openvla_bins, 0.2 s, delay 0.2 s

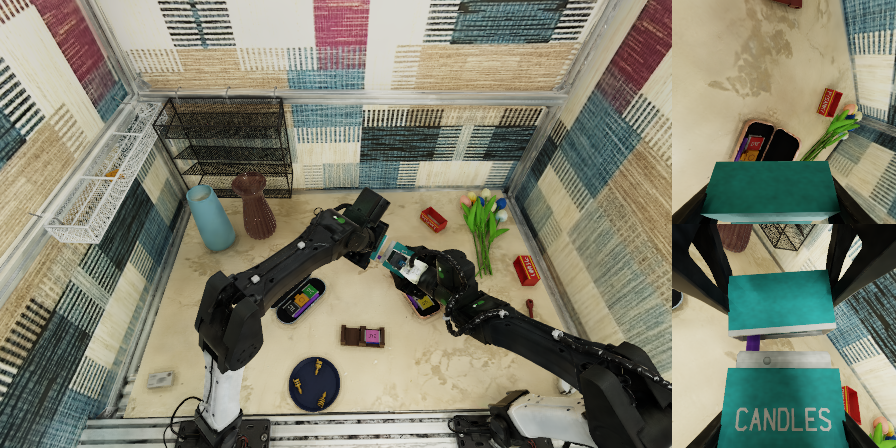R 165 93 842, -47 -34 82, 54 -84 -4, 70. L 89 48 845, 33 14 93, 46 -89 -4, 69. Camera 875, -1 -63 -77

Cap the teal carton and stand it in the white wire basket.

128 128 128 128 128 128 175 128 128 128 129 128 129 174
